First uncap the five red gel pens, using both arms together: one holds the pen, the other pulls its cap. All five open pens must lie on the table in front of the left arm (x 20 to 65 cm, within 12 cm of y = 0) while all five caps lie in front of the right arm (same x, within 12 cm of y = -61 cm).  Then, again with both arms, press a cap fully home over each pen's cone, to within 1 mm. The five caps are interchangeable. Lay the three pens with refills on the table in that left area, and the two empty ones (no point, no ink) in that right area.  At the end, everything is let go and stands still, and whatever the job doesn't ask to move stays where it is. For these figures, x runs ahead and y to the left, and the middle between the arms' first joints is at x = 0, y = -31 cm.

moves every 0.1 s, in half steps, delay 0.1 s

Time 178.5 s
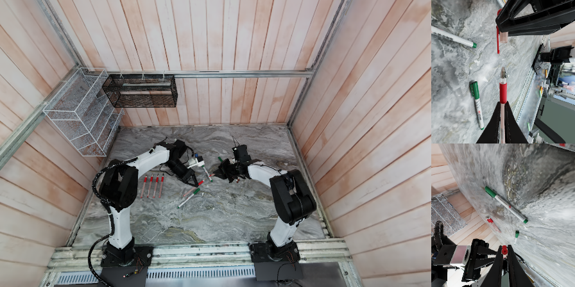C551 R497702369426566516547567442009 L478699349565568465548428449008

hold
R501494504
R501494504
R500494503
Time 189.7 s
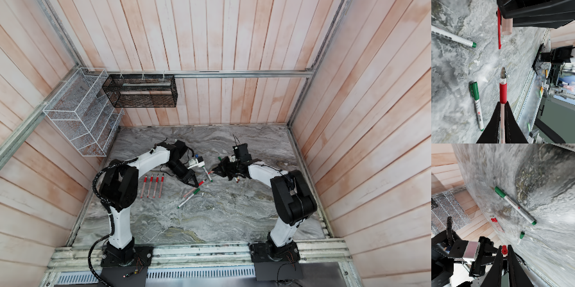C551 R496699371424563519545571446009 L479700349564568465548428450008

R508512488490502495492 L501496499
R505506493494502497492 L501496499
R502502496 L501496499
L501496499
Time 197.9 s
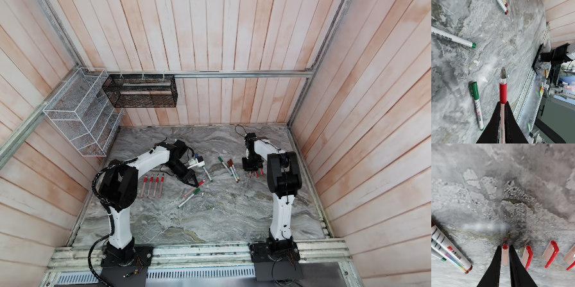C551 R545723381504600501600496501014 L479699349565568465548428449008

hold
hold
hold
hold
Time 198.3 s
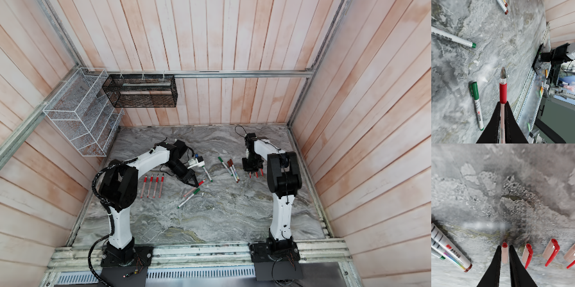C551 R545722380504600500600496501014 L479699349565568465548428449008

hold
hold
hold
hold
hold
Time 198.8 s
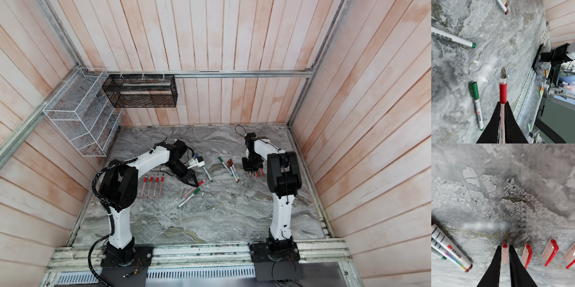C551 R545722380504600500600496501014 L479699349565568465548428449008

hold
hold
R500500500500500500487
R500500500500500500487
R500490500503498500492
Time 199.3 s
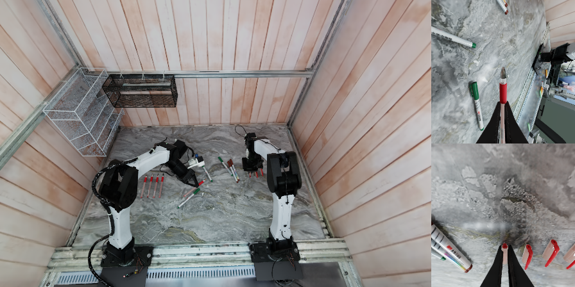C551 R545723380504600500600496501009 L479699349565568465548428449008

R499482501506498500492
R499472501508500500492
R500464500511500501492
R500434500510500502492
R500408500510500502492
R482396495507510510492
R465394491505520517492
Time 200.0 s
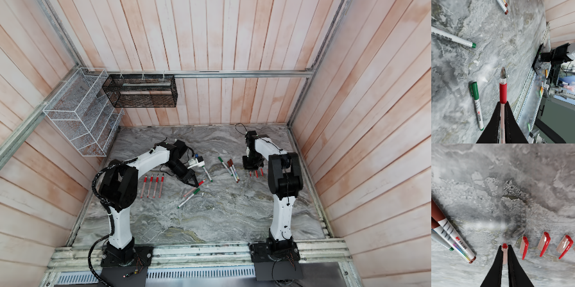C551 R545717381503600502600497500009 L479699349565568465548428449008

R429420475503542536492
R395444465502558552492
R365464458510574567492
R347474463516582577492
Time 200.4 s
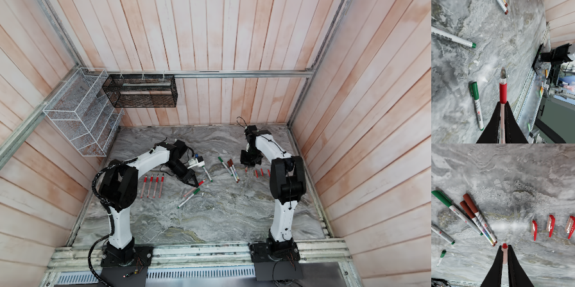C551 R536707379490599504597511480009 L479699349565568465548428449008

R340472478530588581492
R336462501544592581492
R345454514550582573492
R356444523551574565492
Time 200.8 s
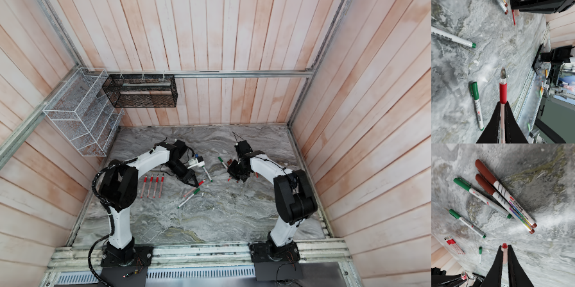C551 R515710368467592519576538447009 L479699349565568465548428449008

R390438530544556549492
R419438527538542536492
R456442532531530526492
R477448529525520518492
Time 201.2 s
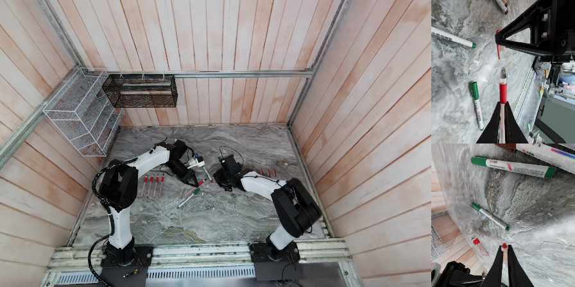C551 R499708365458582539554557438009 L479699349565568465548428449008

R490456525521512514492
R495462518518508511492
R494464514517504509492
R495466513517502506492
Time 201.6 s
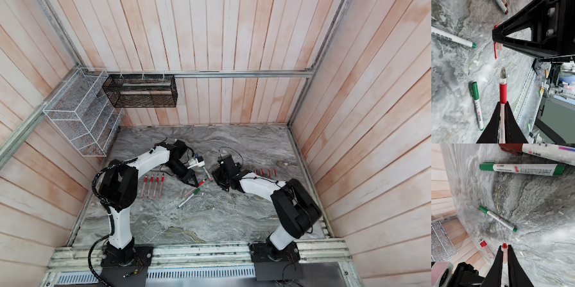C551 R498706367458579544548560436009 L479699349565568465548428449008

R494466511517502506492
R494470511514500506492
R494480508510500505492
R497492506
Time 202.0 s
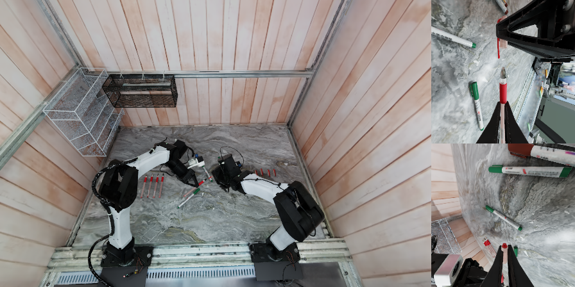C551 R497703368456576548546565439009 L479699349565568465548428449008

hold
hold
hold
R496500496
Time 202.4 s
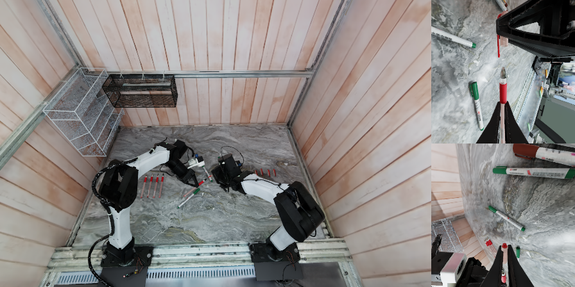C551 R497702369456575550545566440009 L479699349565568465548428449008

R492500494500496500492
R481500485500492500492
R476500479500490500492
R467500473500488500492
R465500470500488500492
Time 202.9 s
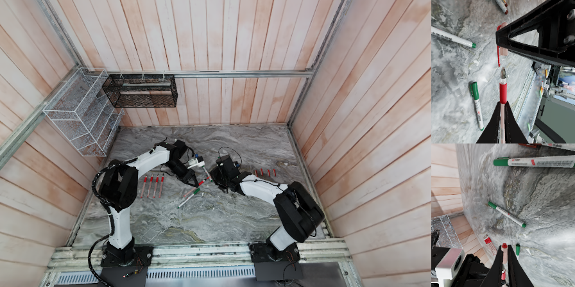C551 R494702367454575549547567442009 L479699348564568465548428449008

R463500469500492500492
R462504461497494500492 L503500503
R466506466496496501492 L501500504
R468506464493496504492 L501500504
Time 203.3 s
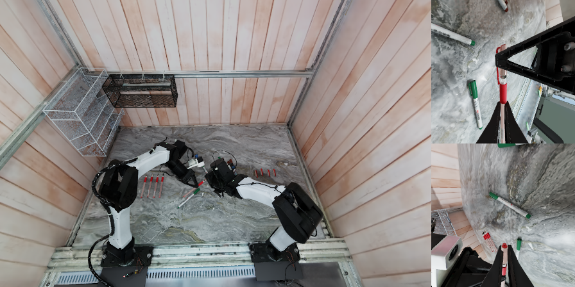C551 R489701363454574549549567445009 L478699348564568464548428450008

R464508460491490505492 L501500504
R464510460488488508492
R465510464490486507492 L501500504
R466510466490484507492 L503500506
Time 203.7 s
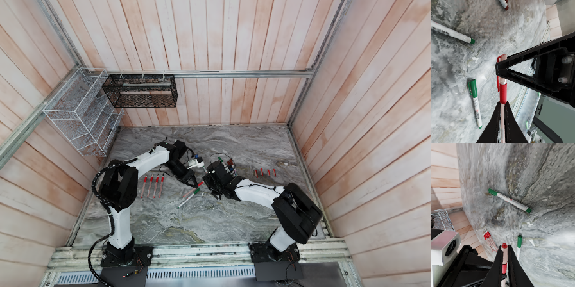C551 R487701361454574549548567444009 L478699347564568463549428451008

R468508467490484507492 L504500507
R468508467490484507492 L504500507
R468508467490484507492 L504500507
R468508467490484507492 L504500507
R473508473491486505492 L504500507
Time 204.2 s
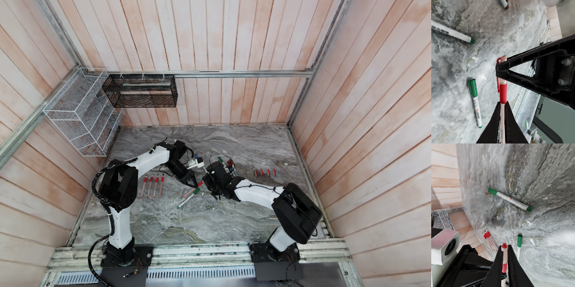C551 R486701361454574549548567444009 L478699347564568463549428451008

R480508478491488505492 L504500507
R492504491494490503492 L504500507
R504502502497494500492 L504500507
R506502503497494500492 L504500507
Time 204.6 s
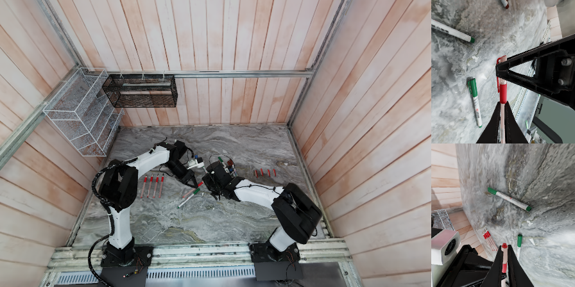C551 R486701361454574549548567444009 L478699347563568463549428451008

R507502505497494500492 L505500506
R504502502497494500492
R503502500494494500492
R501502499494494500492
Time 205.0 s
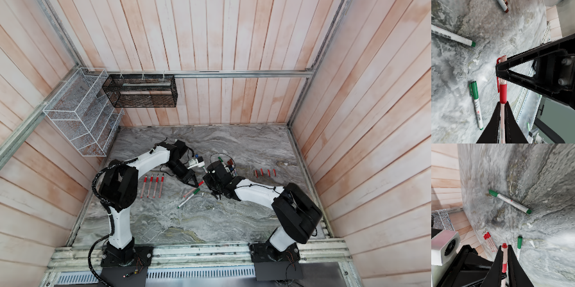C551 R487701361454574550549568445009 L479699348564568465548428450008

R502502496494496500492
R502502496493496501492
R500502497493496501492
R502502496494496500492
R500502497494496500492
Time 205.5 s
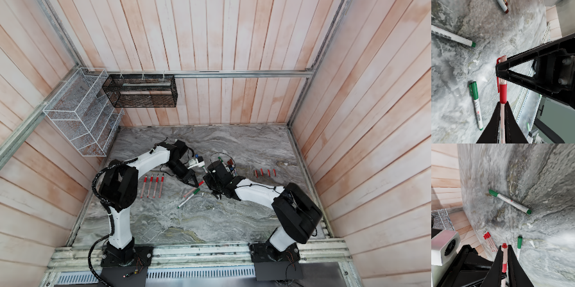C551 R487701362454574549549567445009 L479699348564568465548428450008

R500504497
R500504497
R500504497
R500504497
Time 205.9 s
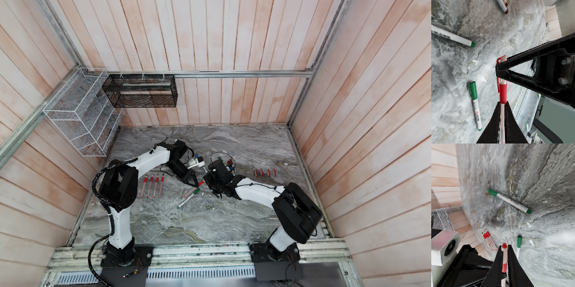C551 R487701362453574548550567444009 L479699348565567464549428451008

R500504497
R500504497 L494500500500504500517
R500504497 L493498501501502501517
L480484508501502501514
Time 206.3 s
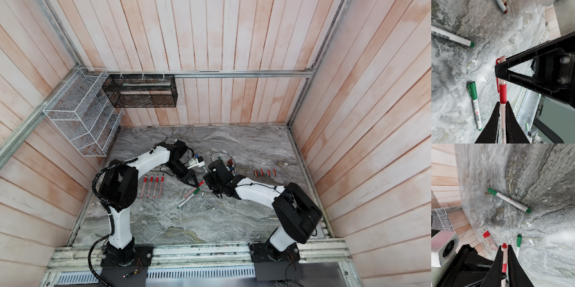C551 R486702360451575545550566444009 L479699349565567465547428449016

R510498517507508496492 L463470507491498505500
R520496528510512493492 L436464507492488512500
R524496529510510493492 L415466502494480517500
R551496538503500486492 L381482492500462530500
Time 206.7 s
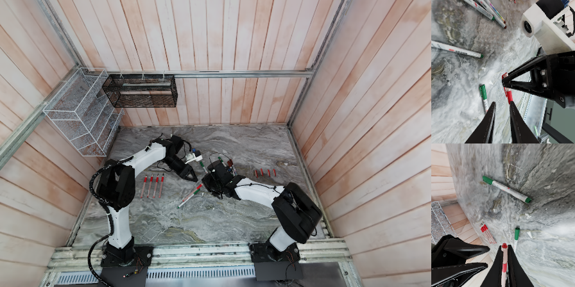C551 R485702357448576540551565444009 L475694355568568472545431443024

R573498542495486480492 L356498487507448540500
R611496551485466468492 L335512494510432550500
R632502547475446458492 L325518510516424556500
R650512534470432446492 L319536518514420560500
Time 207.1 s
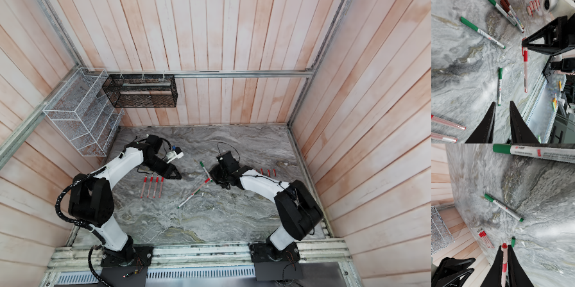C551 R496700367453581536559559445009 L455690355564577498565445448024

R659522515465420440492 L315550519511416563500
R663528495462414434492 L312578519505416565500
R668528488462412432492 L311598518504414567500
R665542485467416430492 L331606516500424559500
